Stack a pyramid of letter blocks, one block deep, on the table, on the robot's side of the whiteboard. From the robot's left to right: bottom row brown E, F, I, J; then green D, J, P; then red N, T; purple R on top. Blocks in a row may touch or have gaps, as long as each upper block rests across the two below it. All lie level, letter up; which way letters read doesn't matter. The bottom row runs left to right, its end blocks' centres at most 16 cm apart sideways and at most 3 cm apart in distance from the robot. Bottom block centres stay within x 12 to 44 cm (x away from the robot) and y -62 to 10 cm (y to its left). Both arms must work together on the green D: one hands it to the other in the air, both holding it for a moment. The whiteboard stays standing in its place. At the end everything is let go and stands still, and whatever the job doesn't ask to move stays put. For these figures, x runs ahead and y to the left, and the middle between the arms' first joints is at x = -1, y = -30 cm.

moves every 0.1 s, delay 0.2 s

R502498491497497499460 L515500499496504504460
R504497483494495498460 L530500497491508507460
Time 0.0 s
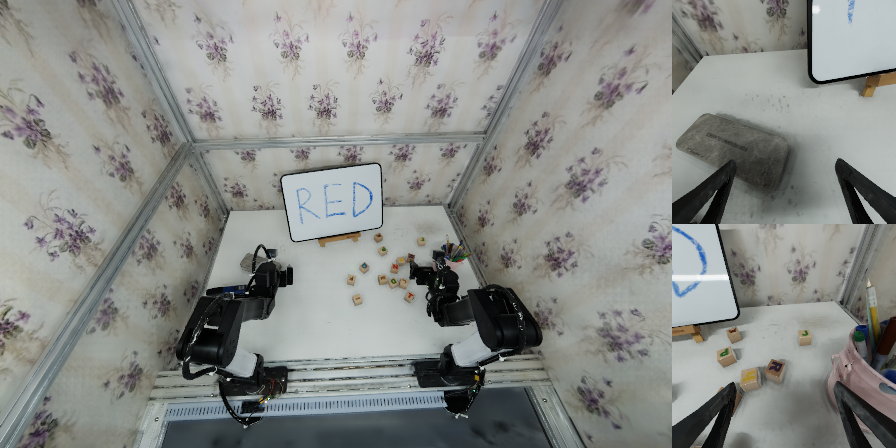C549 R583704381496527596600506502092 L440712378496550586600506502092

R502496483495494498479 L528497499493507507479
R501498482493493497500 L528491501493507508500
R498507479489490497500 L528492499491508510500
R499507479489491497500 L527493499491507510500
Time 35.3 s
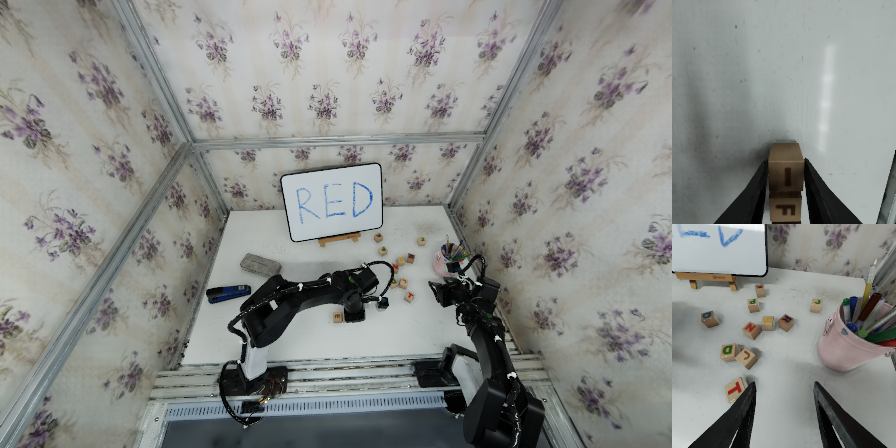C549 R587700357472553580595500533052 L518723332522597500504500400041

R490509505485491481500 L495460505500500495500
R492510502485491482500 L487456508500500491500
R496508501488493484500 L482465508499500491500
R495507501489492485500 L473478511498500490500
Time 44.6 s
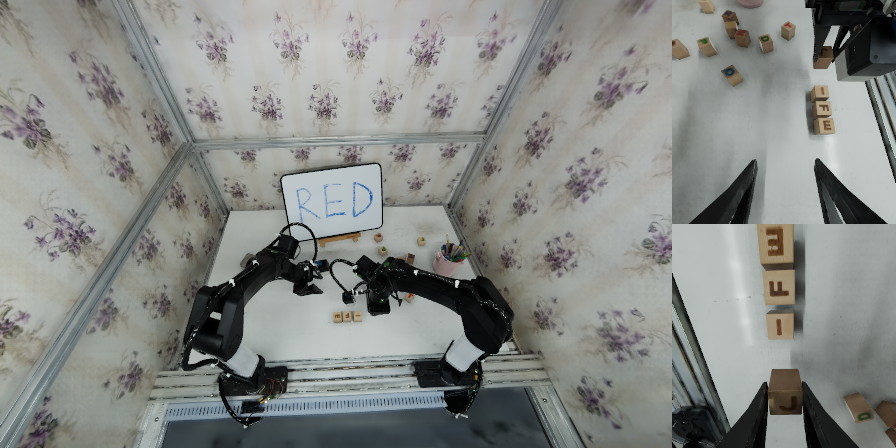C549 R529712334491600496498504600029 L486701351569573502504499400052

R494501499
R496501500
R498500502
R498499503
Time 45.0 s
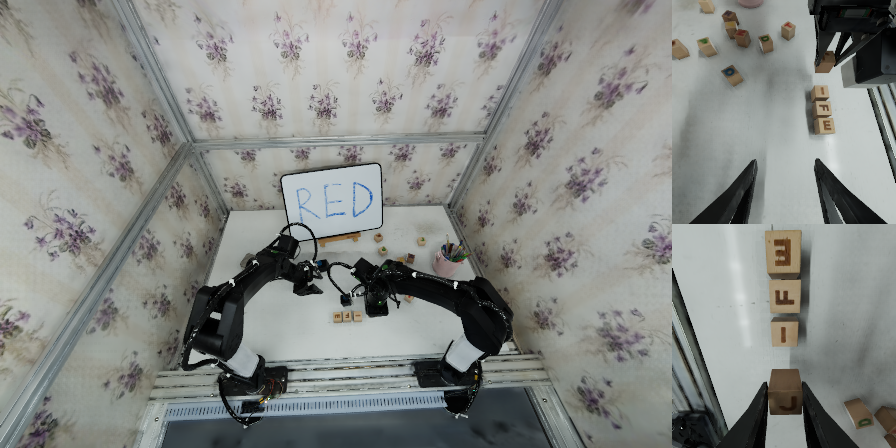C549 R528713333490599497496503600029 L486701351569573502504499400052

R498499502
R499499502
R499499502
R499499502
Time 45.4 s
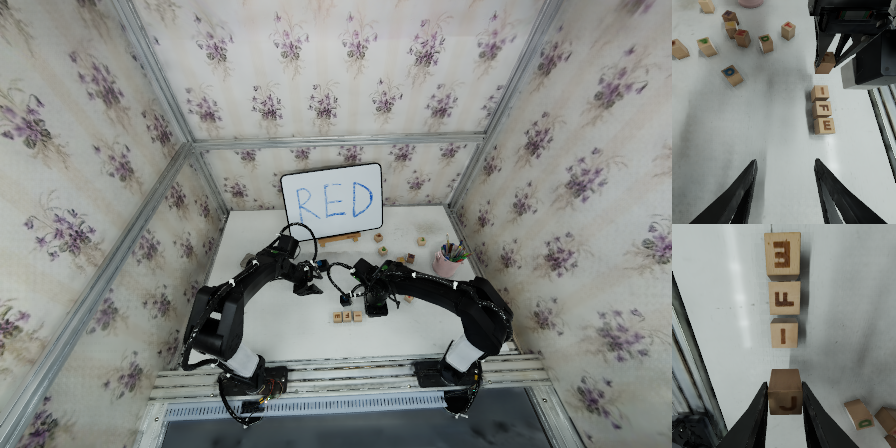C549 R527713333489599497497502600029 L486701351569573502504499400052

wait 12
R497506500500499500490
R496513500
R496513499
R498514498
R500515496
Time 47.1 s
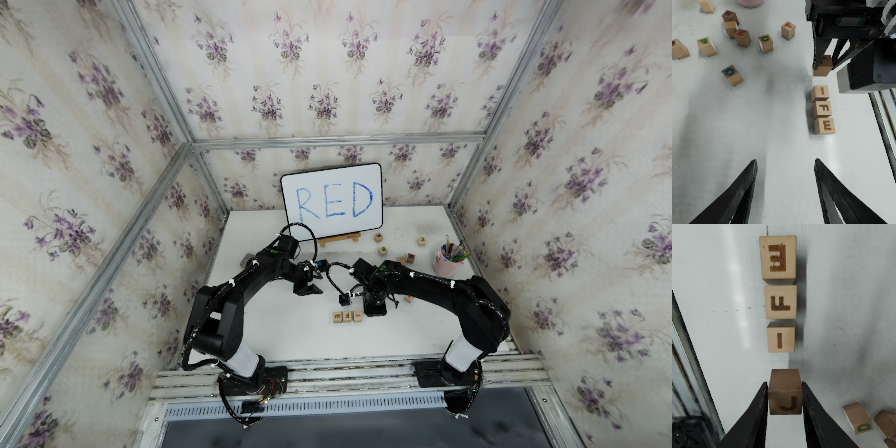C549 R526715334489599498497502600029 L486701351569573502504499400052

R502516496
R502514496
R501513496
R501513496
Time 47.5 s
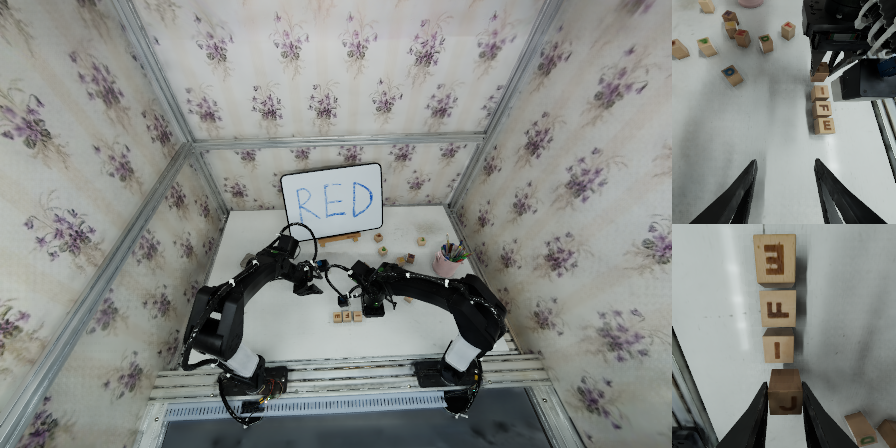C549 R525718334489599498496501600029 L486701351569573502504499400052

R502513495
R503512495
R503511495
R503509495
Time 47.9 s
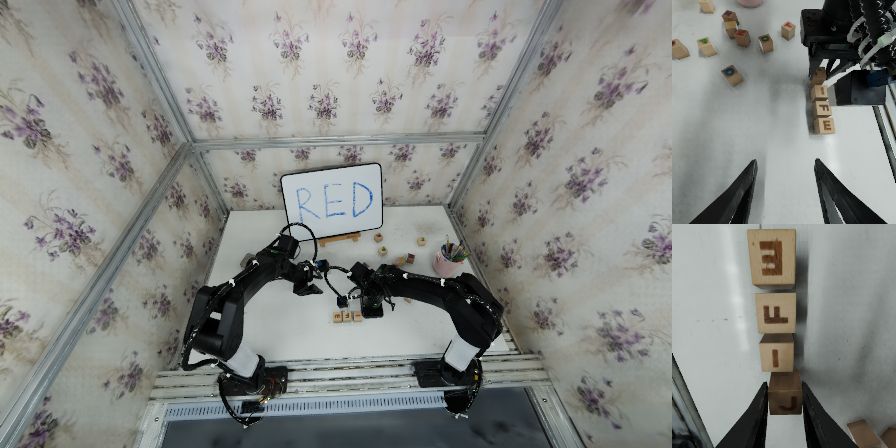C549 R524720335488599498496501600029 L486701351569573502504499400052

R503508495
R504506494
R504506494
R504506494
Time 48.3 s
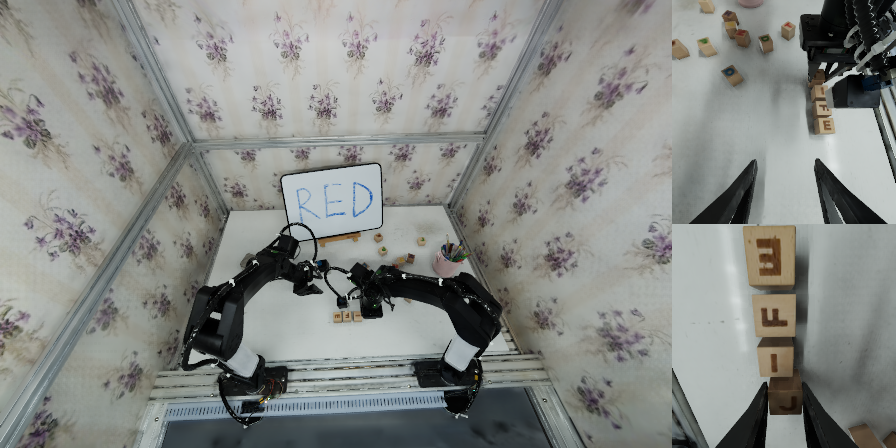C549 R524721335488599499496501600029 L486701351569573502504499400052

R504505494
R504504495
R503502497
R502501499
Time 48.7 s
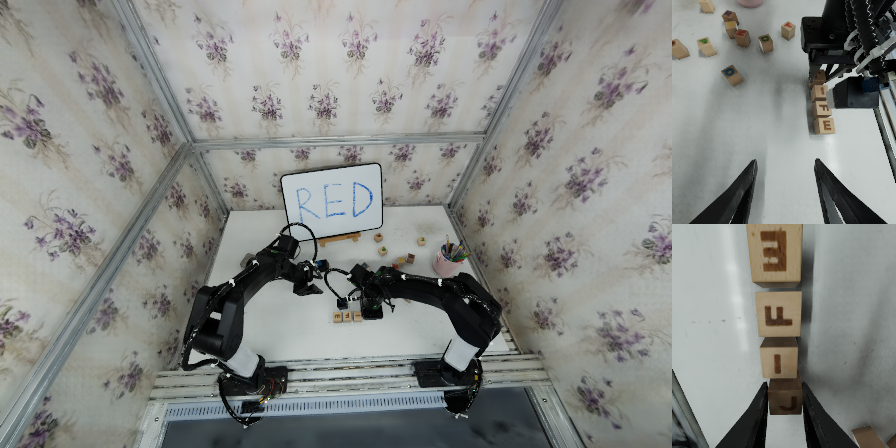C549 R525722334489599498496502600029 L486701351569573502504499400052

hold
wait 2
R500500500501500500523
R500500500501500500524
R500499500501500500521
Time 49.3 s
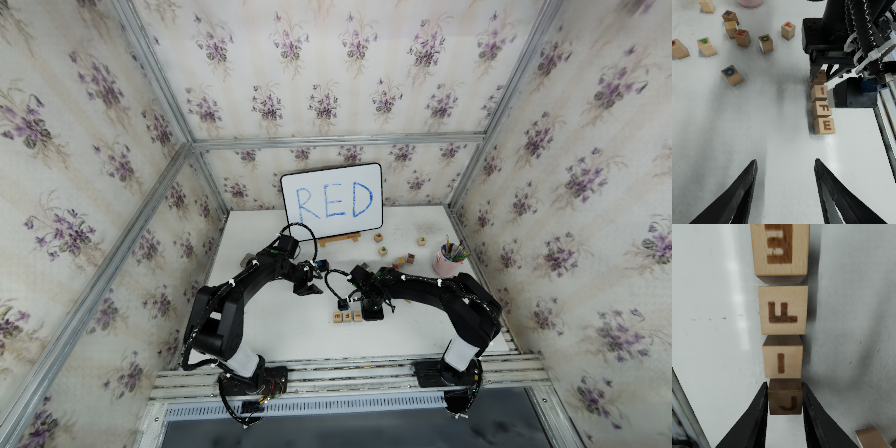C549 R525723333489599497496502600030 L486701351569573502504499400052

hold
hold
R499498500
hold
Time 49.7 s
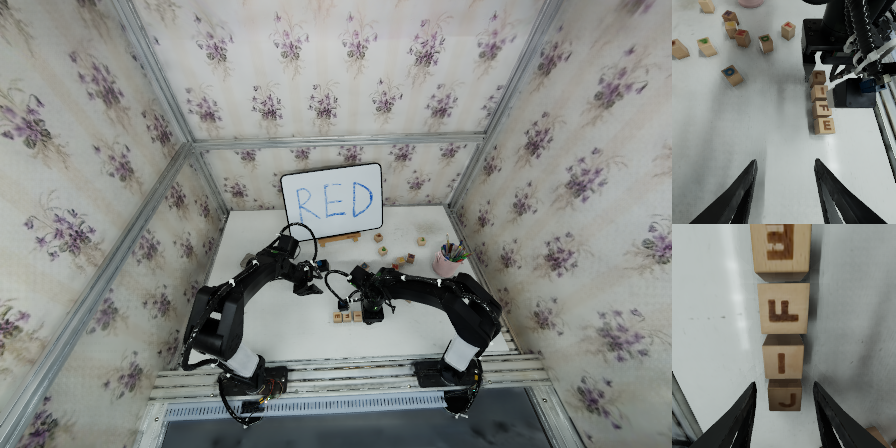C549 R525723333490599498496502600052 L486701351569573502504499400052

R499485500
R499471501
R504458504500500505500 L512501502500498499500
R510451507500500509500 L524502504501496498500
R515456504499499510500 L530503506501495497500
R523465505498498511500 L537505506501493497500
R525473505497497512500 L539508509501490497500
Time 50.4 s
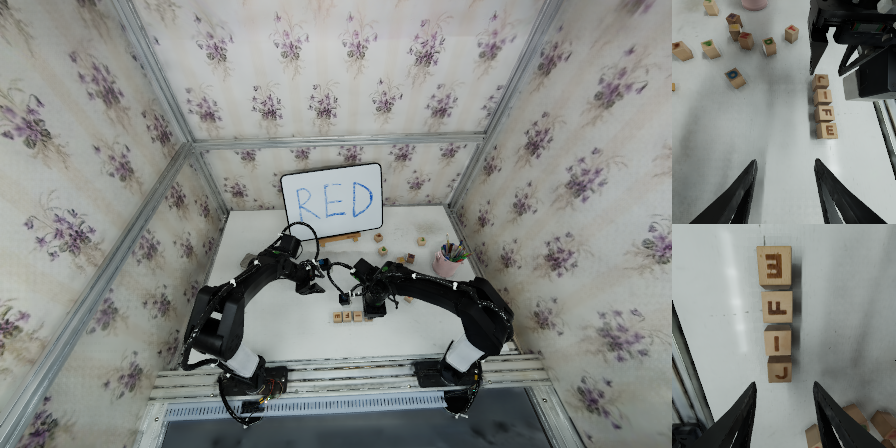C549 R526712335485599501497499600052 L490700352569572504506499400052

R528476507497496514500 L543509511501488496500
R520484501497495511500 L533507511502490497500
R519488499496494511500 L533506513502489496500
R520489500496493512500 L537504514503489495500
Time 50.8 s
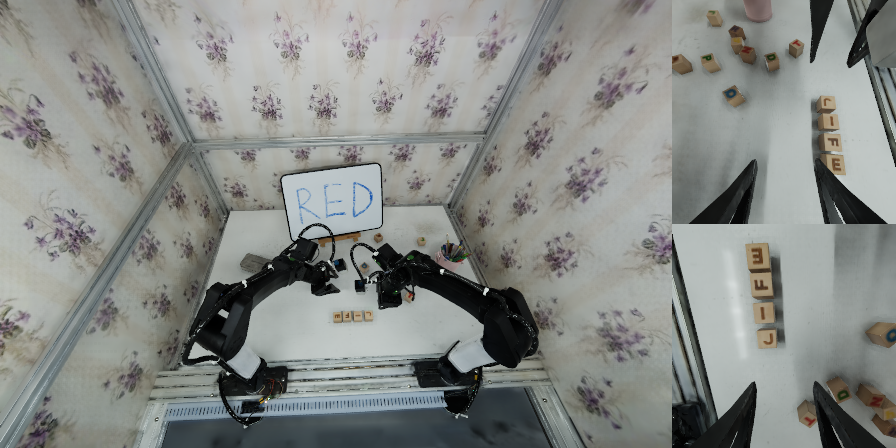C549 R536703340474597502501499600052 L502702352571570507511500401052

R524487502497494514500 L543506514503488495500
R518488501498495512500 L535505511502490496500
R515487499498493512500 L535501514503489495500
R517487500498493513500 L539497517504489493500
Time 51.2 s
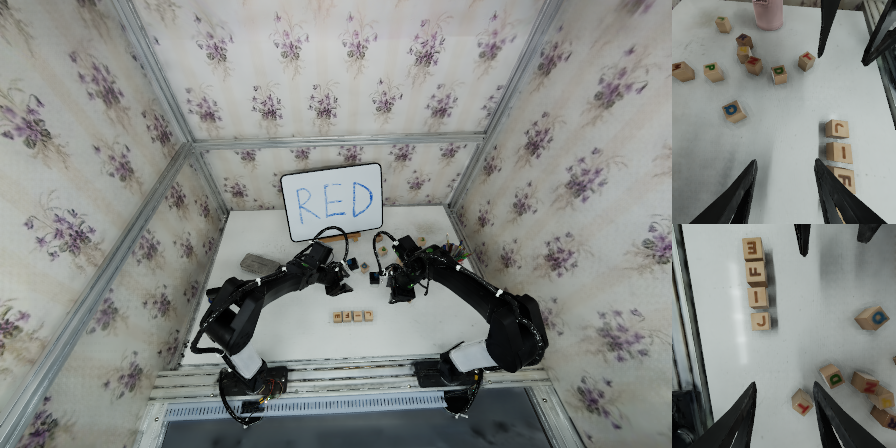C549 R544700344465594500502500600052 L513705354572569513519499402052

R521485503498494515500 L546496519506488492500
R515486503499495513500 L539493516506491493500
R513484504500494514500 L540491516506490492500
R515483506500493515500 L542490518506490491500
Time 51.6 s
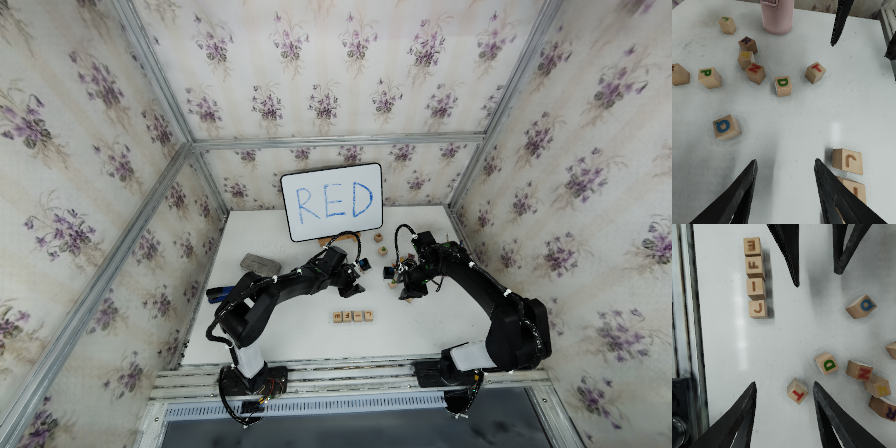C549 R553698346457590499501501600052 L524708356572567519526499404052

R521482508499494517500 L548492520506489490500
R515486506499495514500 L538493516505491492500
R512486503499494514500 L536493514505491492500
R511485501499494514500 L534493514505491491500
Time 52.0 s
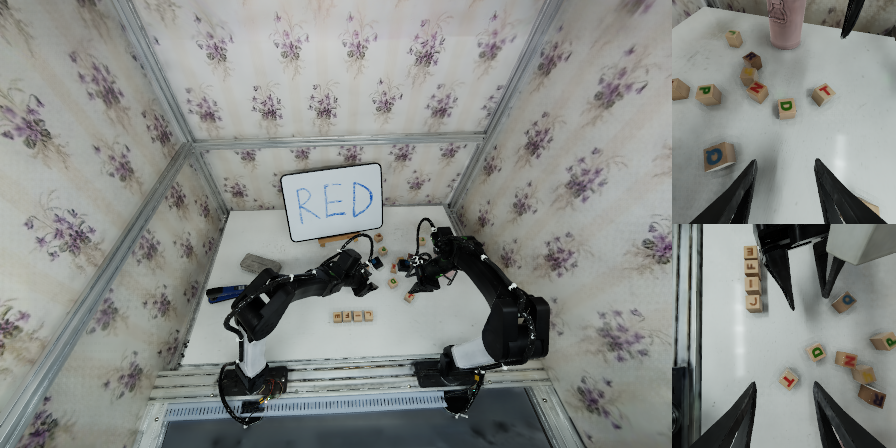C549 R561694350448585500500501600052 L536710359573564525533499406052

R512485503499495514500 L534494515506491491500
R512486503499497513500 L530495513505492492500
R506488500499496512500 L525493511505494493500
R503488499498497511500 L521492510505495493500
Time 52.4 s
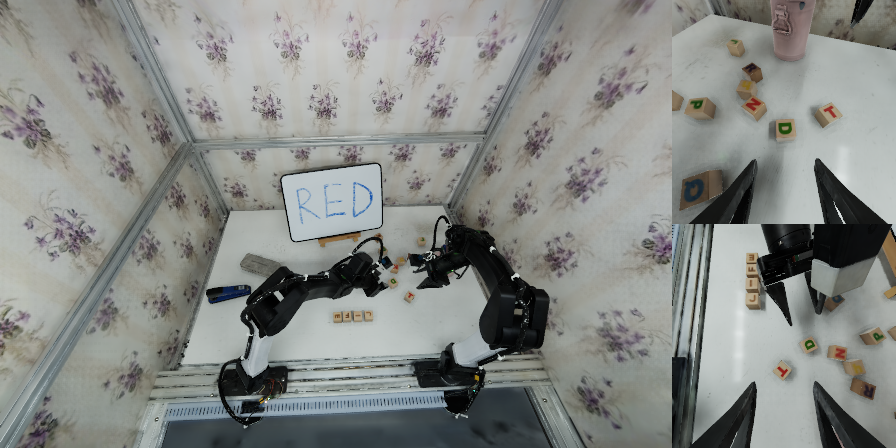C549 R567692353441580499498500600052 L544712362573561531539499408052

R503489499498497510500 L518493509505495493500
R502489500498498509500 L516496507504496494500
R502490500498499509500 L514497507504496494500
R502490500498499509500 L515496506504496494500
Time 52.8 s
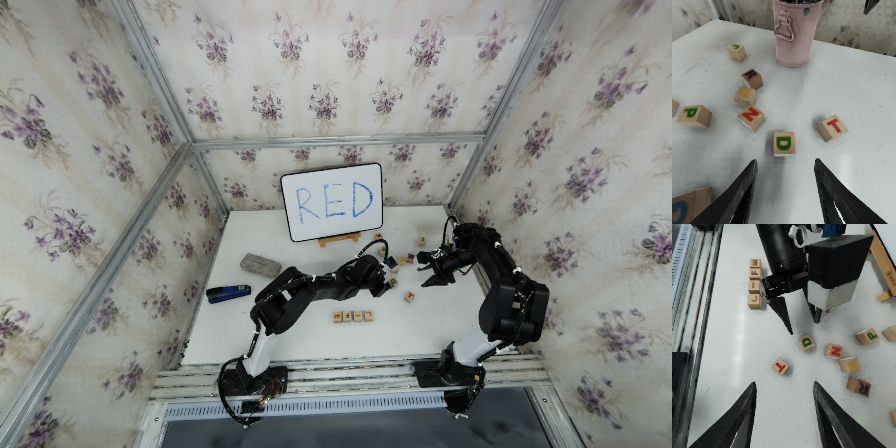C549 R570690354436577497496500600052 L549713363574558534542499409052

R503491500498499509500 L515495505505497494500
R502491501498499509500 L515495505505497494500
R499492499498500508500 L512493505504498494500
R497492498498500507500 L510491505504498495500
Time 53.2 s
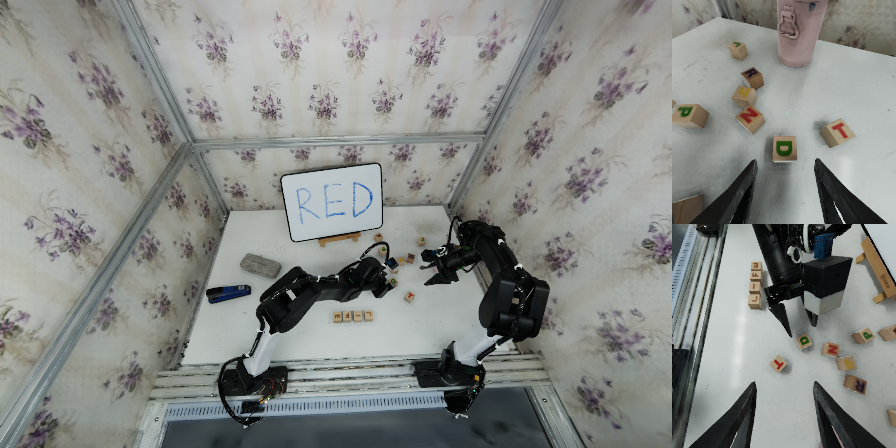C549 R572689355434575497495500600052 L551715363574558535544498410052

R496492498498500506500 L509490505504498495500
R496493498497500506500 L509490504504498495500
R496493499497501506500 L508491504504499496500
R496493499498501506500 L507491504504499496500
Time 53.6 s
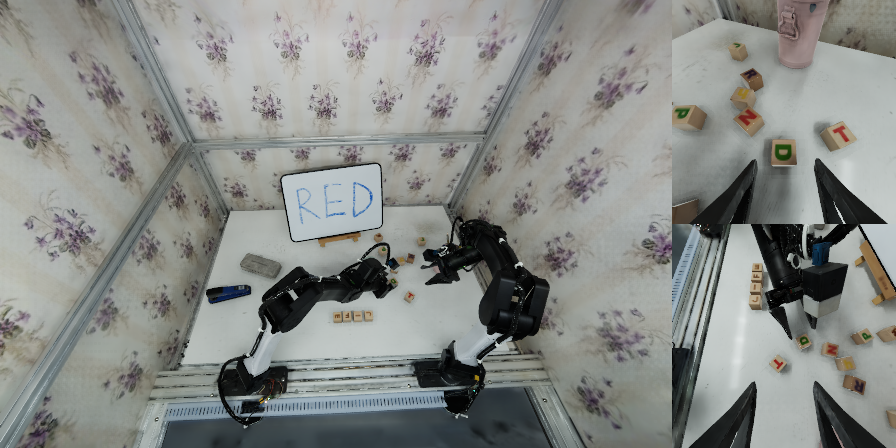C549 R573689355433574497494499600052 L552715364574557536545498411052

R497495499498501505500 L506493503503499497500
R498496499499500503500 L505495502502499498500
R499498499 L503497501
hold
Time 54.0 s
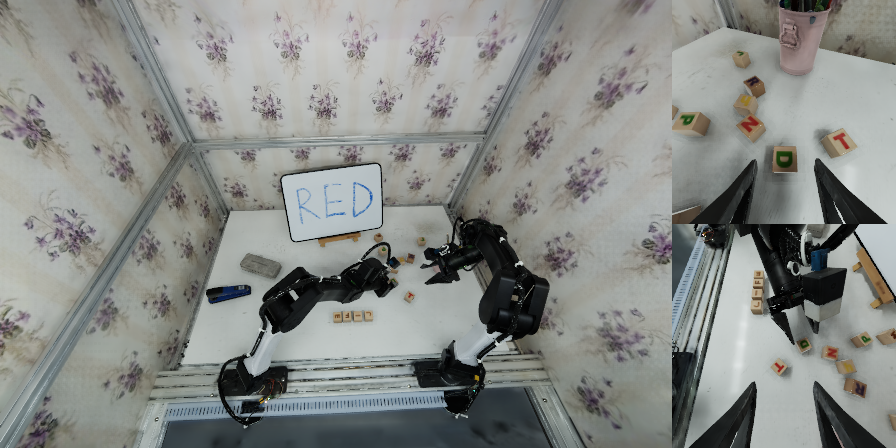C549 R572688354430571496495501600052 L553714365575554538546499411052

hold
hold
hold
L498510500500502500500
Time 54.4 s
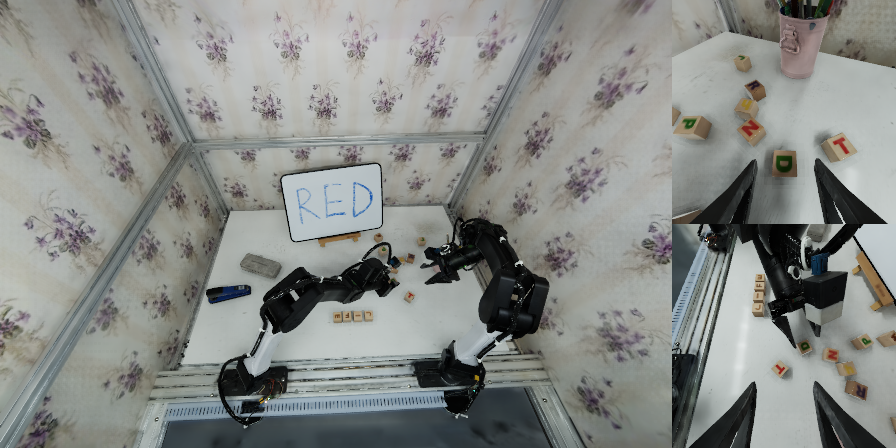C549 R572687354429570495494501600052 L554713365575553539546500411052

L498516499500504500500
L498521498500505500500
L498520496500505501500
L496517496500504501500
L495515497500504501500
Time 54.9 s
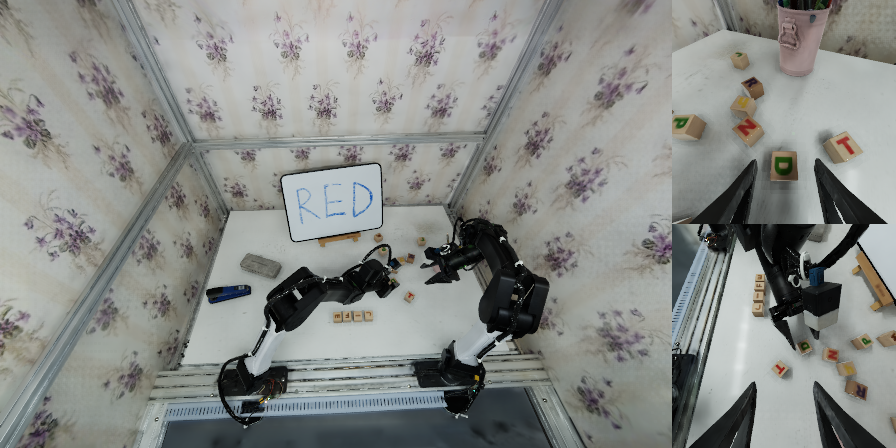C549 R572687354429570495494501600052 L555716365576552539545500411052

L495516497500503501500
L494518497499503501500
L493519497499502501500
L493518496499502502500
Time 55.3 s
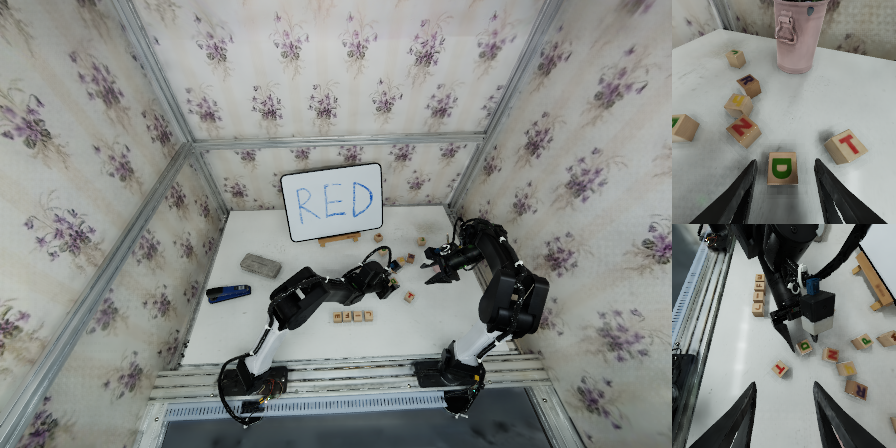C549 R572687354429570495494501600052 L556719365577551538544500410052

L493515497
L493511497
L493509497
L493509497
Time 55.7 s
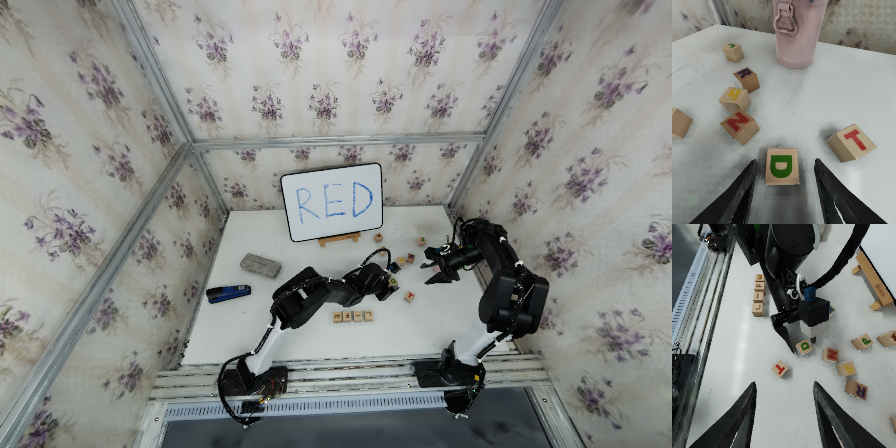C549 R572687354429570495494501600052 L556722365577552538544500410052

L493510497
L493510497499502502500
L494509497
L496505498
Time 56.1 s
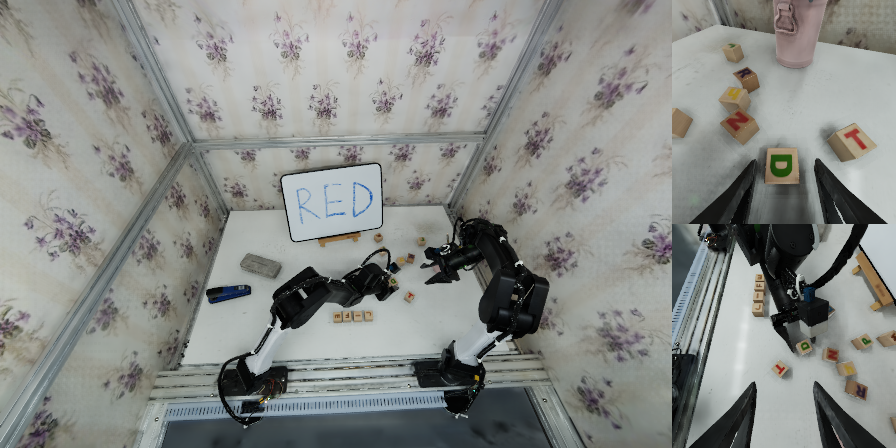C549 R572687354429570495494501600052 L555722365577552537544500410052

L499502499
hold
hold
hold
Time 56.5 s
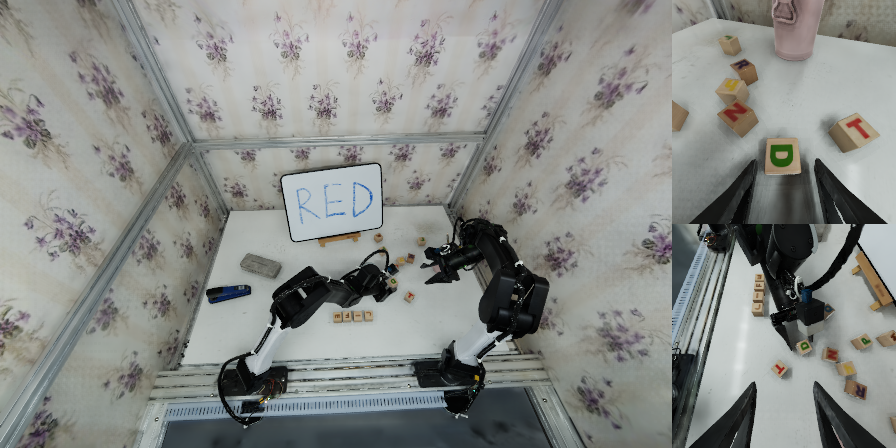C549 R572687354429571496494501600052 L554724364577553536542500409052

hold
L500500500500500500460
L500500500500500500460
L500499500500500500468
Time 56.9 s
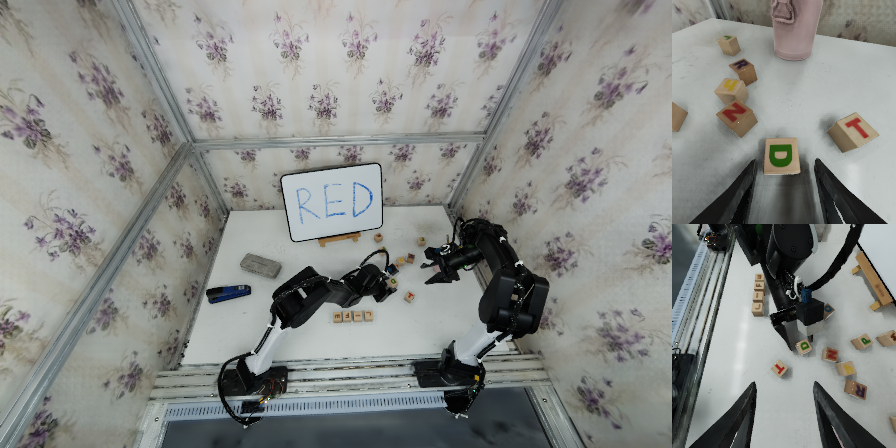C549 R572687354429571496494501600052 L554724364577553536542500409042

L500500500500500500472
L500499500500500500472
L500500500500500500472
R485502498499500503500 L498485499
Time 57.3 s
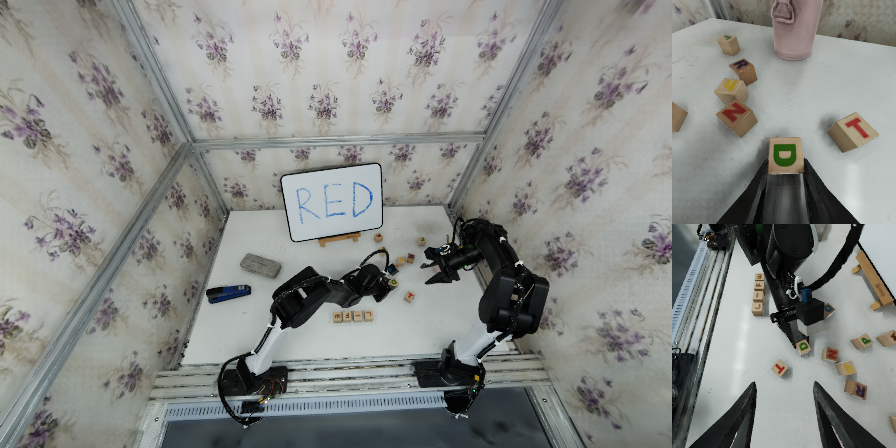C549 R572687354429571495494501600052 L554724364577553536542500409029

R470503495499500506500 L495470498500501500490
R471501496500501506500 L495469498
R464496497502502508500 L485461494500504500490
R460494500503503509500 L477459489500507499490
R453496498502503511500 L469459485500510500490
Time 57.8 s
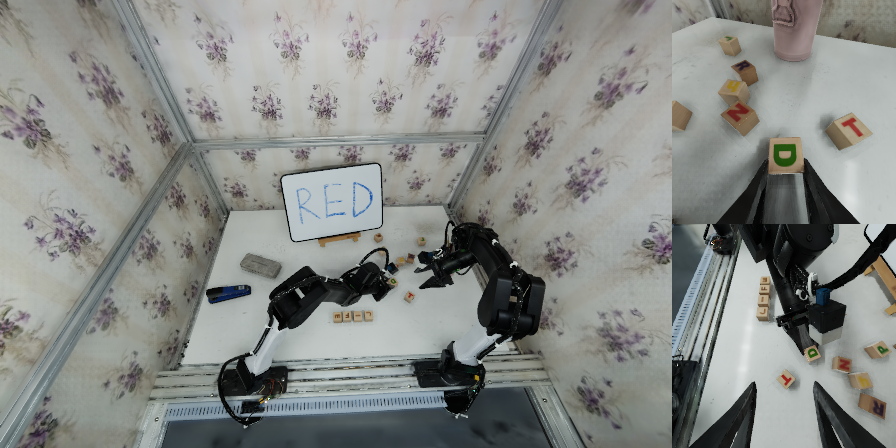C549 R566690352428569492493504600052 L553721364577554535542500409029

R461495501502503510500 L476466487500509500490
R462495504502504511500 L475471484501510500490
R460494504502504511500 L471478478500511500490
R453495501502503512500 L462481475499512501490
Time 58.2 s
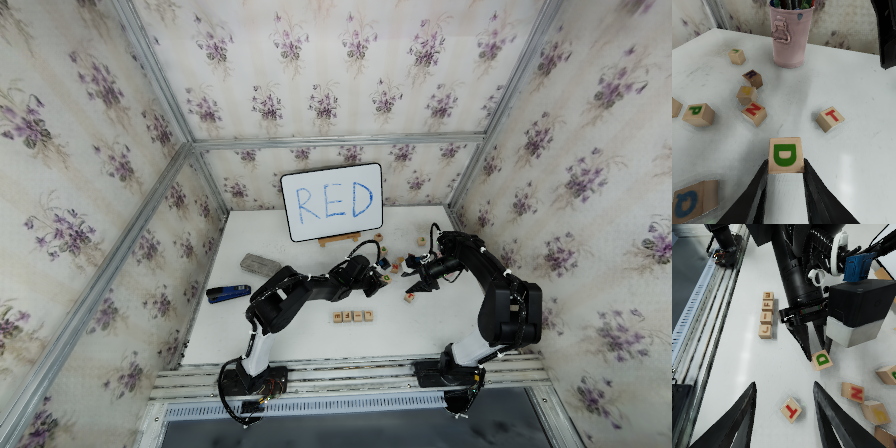C549 R555691349425565492492504600052 L544712362579554530536500407029

R461493502502503511500 L471480481500510500490
R462492505503503512500 L472477481501511498490
R461492505503503512500 L470479478501512498490
R456493503502503513500 L463482474500513499490
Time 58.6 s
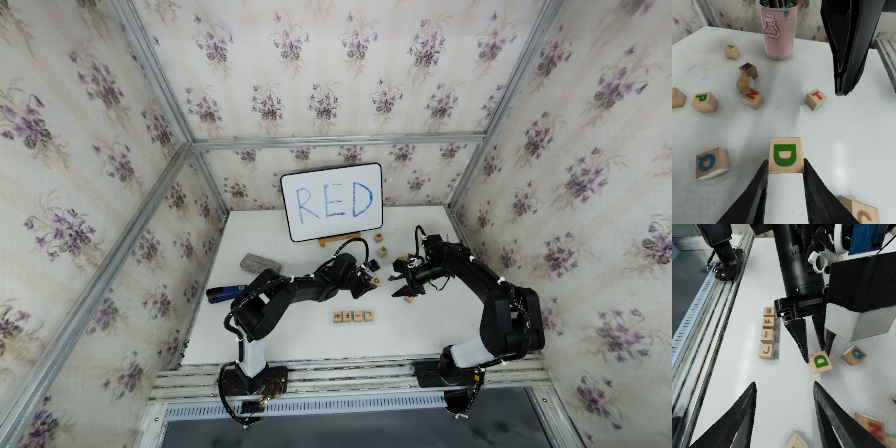C549 R543693346421561492493504600052 L534709357580555523528499404029

R463491503502502512500 L471483479501511498490
R465490506503502512500 L473483478501511498490
R466490507504502512500 L475486477500511498490
R467491504504501511500 L473487478500511499490
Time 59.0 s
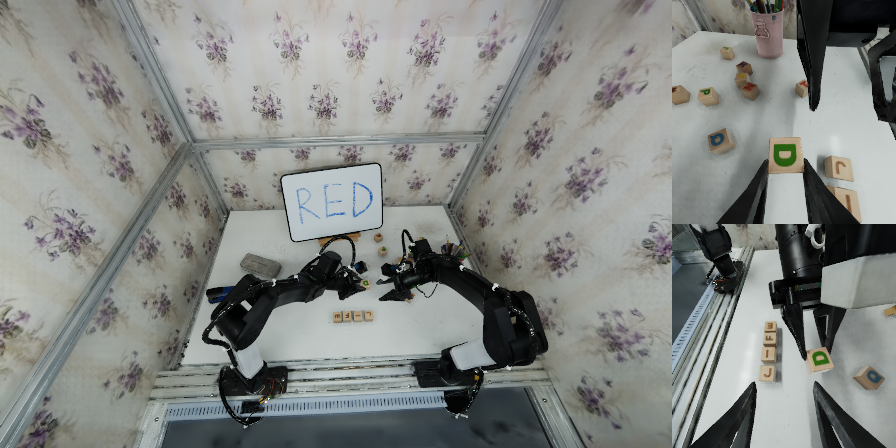C549 R533695344418556492494505600052 L523705353582554517520499402029

R469489503504501511500 L477486480500510498490
R476486506504501510500 L483488482500509498490
R479487506504501509500 L486490482499508499490
R481488506504500508500 L488491483499507499490
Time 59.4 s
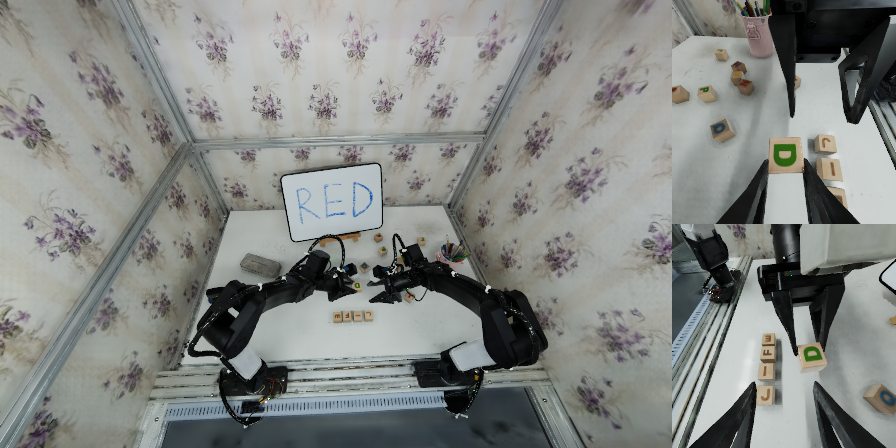C549 R526697343415552493495506600052 L516703350584554512514500401029

R482491503504499507500 L489491484499506499490
R484493503504499507500 L489491485499505498490
R485495502503499506500 L490491486499505498490
R486496503503499506500 L490491487499504498490
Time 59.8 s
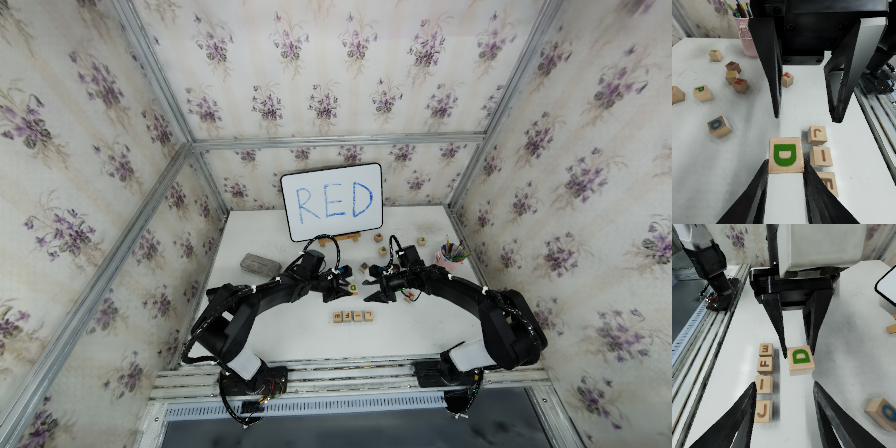C549 R521697344413548495497504600052 L512702347584553507509500400029

R485497503502499506500 L491490487499505499490
R488497503502499505500 L493491488499504499490
R491496502502499504500 L496492489499503499490
R493495502503499504500 L498492491499503499490
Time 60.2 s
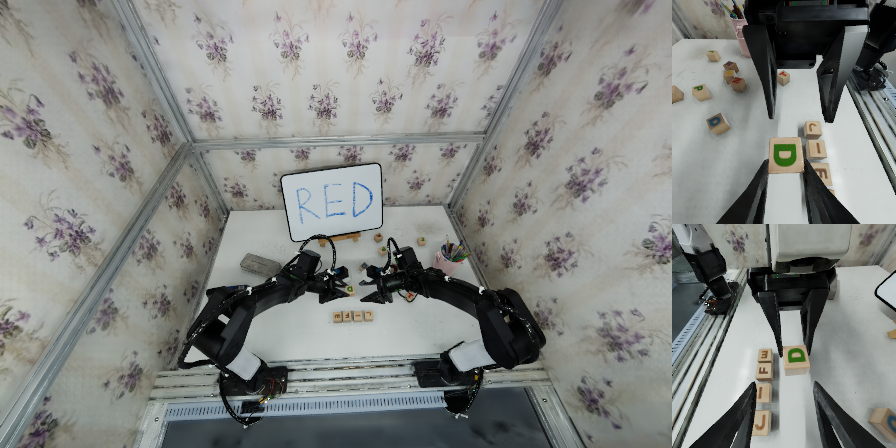C549 R518697344411546495497504600052 L509702346585553505507500400029

R493495502503499503500 L498492491
R494496501502499503500 L499492492
R494495502502498503500 L499491493
R496496502502499502500 L499492494
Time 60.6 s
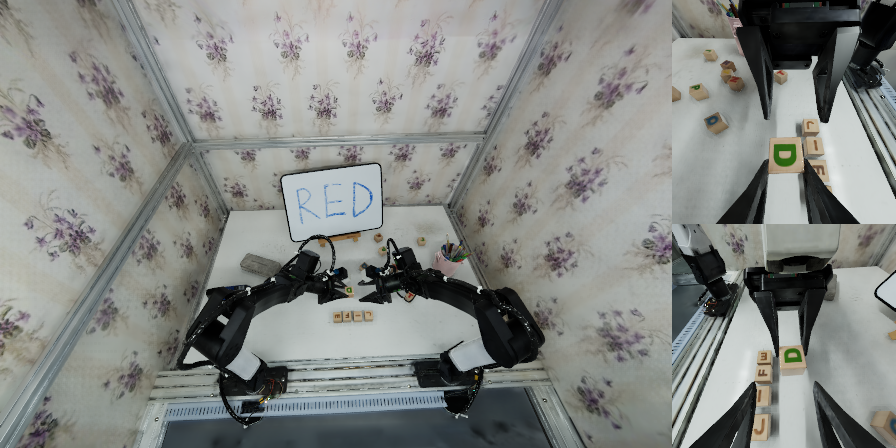C549 R517697344411545496497504600052 L508702345585553504505499400029

R497497501 L500495496
R497496500 L500498498
R498497500
R499498500
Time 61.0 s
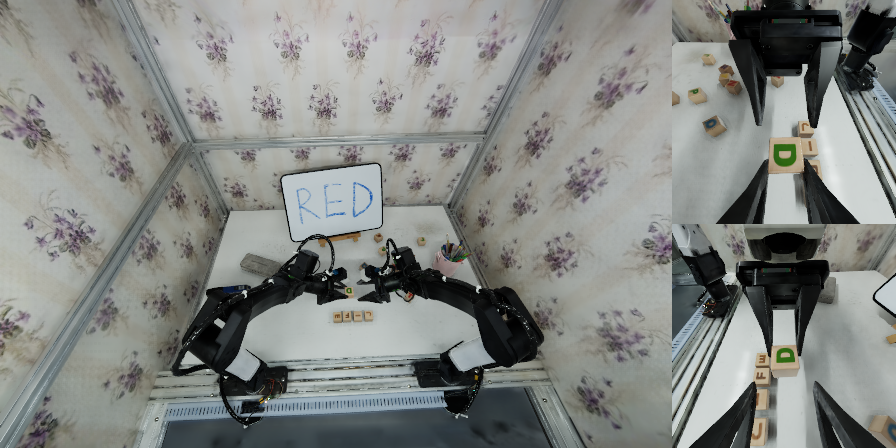C549 R516697344410544496497502600052 L508700343585552503504499400029

hold
hold
R496500500
R493502499
